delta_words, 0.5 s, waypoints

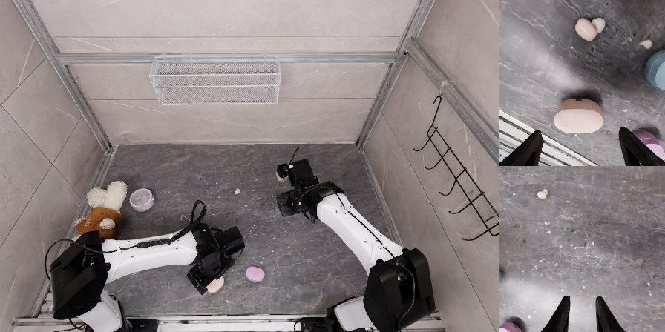R 122 734 457, -18 87 46, 93 0 37, 26. L -105 830 259, -1 100 0, 70 1 72, 76. Camera 891, 0 77 64, 100 0 0

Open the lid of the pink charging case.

R right 0 close 1 L right 3 down 23 near 8 tipaway 0 open 1
